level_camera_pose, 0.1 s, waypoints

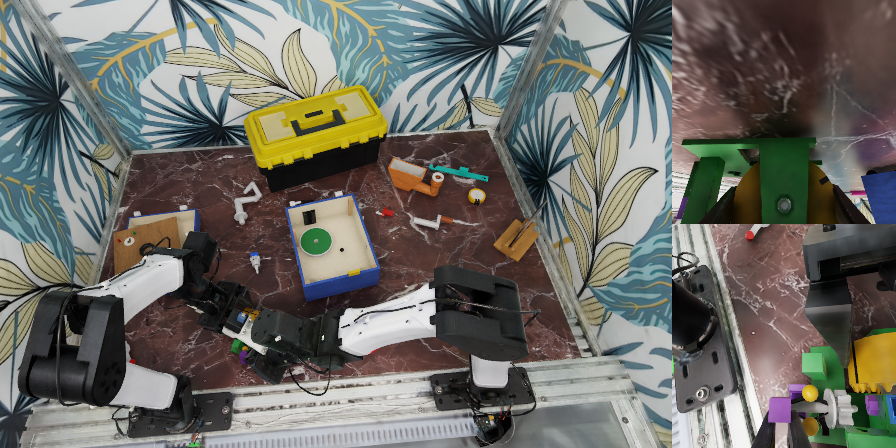R -183 805 209, -72 69 4, 29 25 92, 11. L -213 839 298, 50 86 -13, 32 -5 95, 60. Camera 882, -1 84 55, 100 1 0
R454701302428569504529525592011 L447710324550586487532495595060

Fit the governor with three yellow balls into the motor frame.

R454702302428569505531525592000 L447710324550585486532496595018
